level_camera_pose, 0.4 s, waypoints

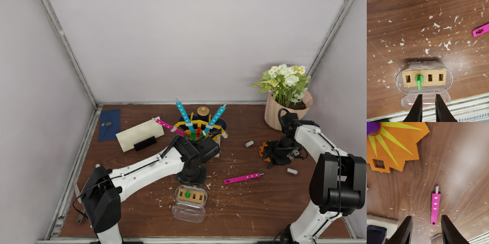R 346 804 450, -24 97 2, 20 7 -98, 40. L 25 749 339, 9 99 10, 97 -6 -21, 19. Camera 885, -1 76 65, 100 2 0
R587701362476597502520507402040 L506687335509599510597494479019

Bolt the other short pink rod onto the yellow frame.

R585704358472596494520500402040 L502692331501600500597499476019
